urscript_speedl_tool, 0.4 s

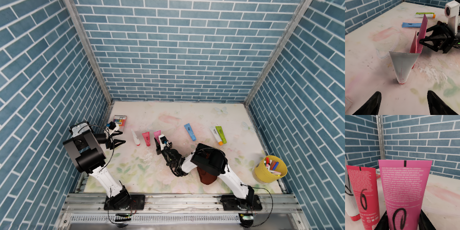R -65 800 482, -50 -4 86, 87 -2 50, 36. L -273 750 452, 81 46 37, 44 -4 -90, 63. Camera 893, 2 77 64, 100 -3 0

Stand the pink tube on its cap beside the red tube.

speedl(in_tool([-0.027, -0.001, -0.001, -0.01, 0.03, -0.03]), a=5) # right
rq_move(160) # right
speedl(in_tool([0.000, 0.000, 0.000, 0.00, 0.00, 0.00]), a=5) # left
rq_move(83) # left
